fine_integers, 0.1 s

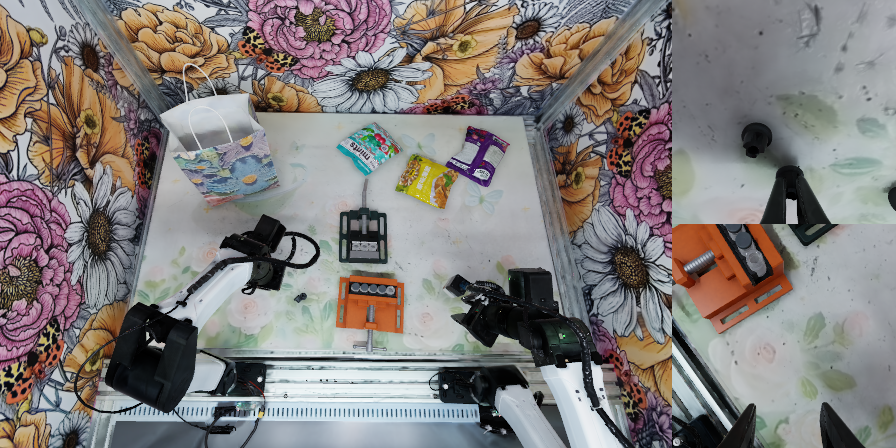R 162 -228 134, 26 38 -89, 82 -57 0, 42. L 229 222 27, -2 1 -100, -17 -98 -1, 9. Camera 58 51 912, 35 0 -94, 4 -100 1
16196,-22774,13396,-25309,-13184,-6120,4179,22918,22235,2726,-31204,2736,274,869

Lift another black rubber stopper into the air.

16292,-22584,13449,-25209,-13140,-6188,4158,22766,21968,6511,-32613,2517,314,524
